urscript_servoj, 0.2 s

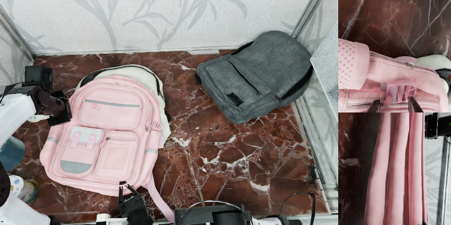R joints 91 128 47 66 64 -76, 142 114 65, 89 43 -13, 11 7 99, 42. L joints 3 103 71 -36 0 -100, 402 326 86, 36 1 -93, 91 23 35, 29. Camera -7 -26 789, 48 0 -87, -4 -100 -2
servoj([1.5910, 2.2397, 0.8163, 1.1465, 1.1134, -1.3308]) # right
rq_move(141) # right
servoj([0.0607, 1.7899, 1.2314, -0.6353, 0.0071, -1.7530]) # left
rq_move(176) # left

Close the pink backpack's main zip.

rq_move(253) # right
rq_move(191) # left
